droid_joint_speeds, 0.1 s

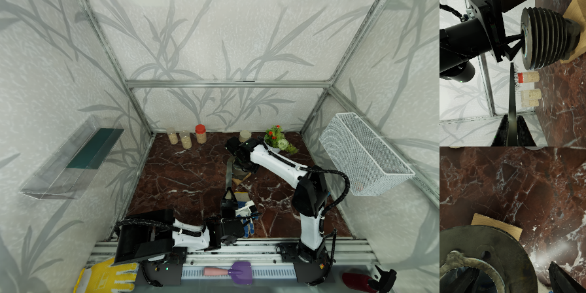R joints 41 118 105 -72 25 70, 367 -92 136, 33 -27 -90, -54 -84 5, 74. L joints -79 94 31 52 -78 84, 211 20 178, 100 -6 -6, -5 7 -100, 8. Camera -50 61 798, 64 0 -77, -1 -100 0

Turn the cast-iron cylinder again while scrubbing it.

[0.02, 0.33, 0.39, -0.40, -0.16, 0.77, 0.21, 0.00, 0.00, 0.00, 0.00, -0.03, 0.00, 1.00]
